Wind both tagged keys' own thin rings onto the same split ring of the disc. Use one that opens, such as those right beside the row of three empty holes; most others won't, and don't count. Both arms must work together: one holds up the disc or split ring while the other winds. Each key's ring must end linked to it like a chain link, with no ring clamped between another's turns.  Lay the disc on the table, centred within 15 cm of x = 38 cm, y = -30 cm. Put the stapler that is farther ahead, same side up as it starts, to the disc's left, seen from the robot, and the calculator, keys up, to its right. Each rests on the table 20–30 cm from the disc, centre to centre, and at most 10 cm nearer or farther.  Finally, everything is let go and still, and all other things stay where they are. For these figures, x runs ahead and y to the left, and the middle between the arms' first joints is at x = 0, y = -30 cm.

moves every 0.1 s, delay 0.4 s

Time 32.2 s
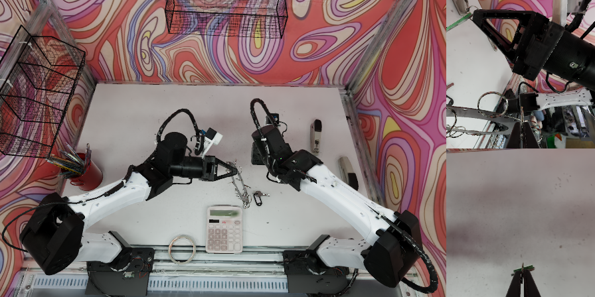C560 R535687357492571570600509502002 L514676329598520500519409462001

R496510538502493500500
R495518530502493499500
R494525523502493499500
R494533515501493499500
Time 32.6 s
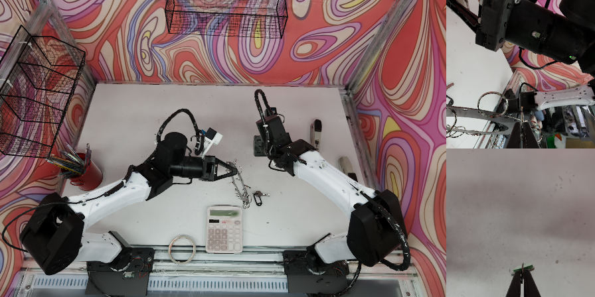C560 R539697370493575565600504506002 L514676329598520500519409462001

R495540509500494498500
R497541500500495498500
R498537494500496499500
R499526488
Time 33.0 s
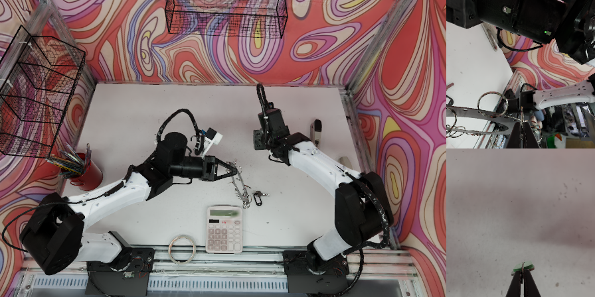C560 R539703377492576565599502510002 L514676329598520500519409462001

R500518485
R501514482
R501512476
R502516472
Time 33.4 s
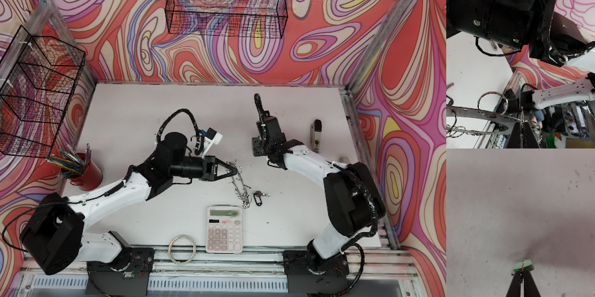C560 R540716376492578563599499514002 L514676329598520500519409462001

R504519471
R504517475
R502510482502502502500
R500503490504502503500
